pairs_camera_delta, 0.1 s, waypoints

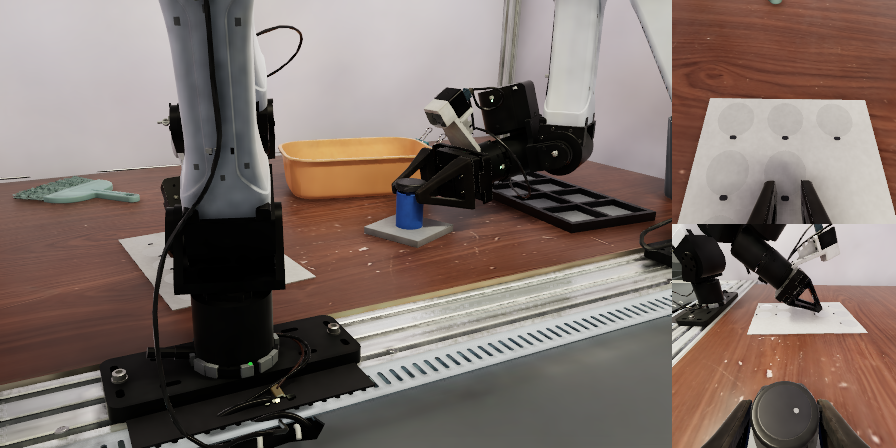R 98 -44 791, -86 31 -41, -49 -26 83, 44. L -162 7 734, -39 39 84, 85 -19 48, 17. Camera 266, 0 -95 -32

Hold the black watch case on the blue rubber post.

R: position x=+0 y=+0 z=+1 rotation rx=-0.3 ry=-0.1 rz=-0.2 grip=-17 | L: position x=+0 y=+8 z=+1 rotation rx=-1.4 ry=+0.0 rz=+0.0 grip=+1
